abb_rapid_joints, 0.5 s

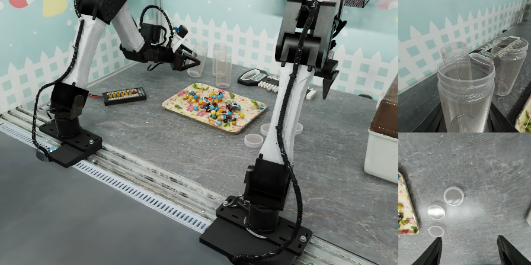R joints 9 123 117 -84 0 8, 406 -240 146, 0 0 -100, 1 -100 0, 68. L joints 5 127 64 43 44 22, 538 243 84, 75 -62 -24, -66 -74 -14, 52. Camera -550 -517 629, 69 47 -55, 56 -83 0
T_ROB_R: MoveAbsJ [9.4,122.5,116.7,-84.4,-0.1,7.7], vmax, fine, tool0;
T_ROB_R: g_MoveTo 67.8;
T_ROB_L: MoveAbsJ [5.3,127.1,64.4,43.5,44.0,22.1], vmax, fine, tool0;
T_ROB_L: g_MoveTo 51.6;

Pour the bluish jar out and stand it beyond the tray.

T_ROB_R: g_MoveTo 68.2;
T_ROB_L: MoveAbsJ [5.6,132.9,67.5,58.7,47.8,3.9], vmax, fine, tool0;
T_ROB_L: g_MoveTo 40.1;
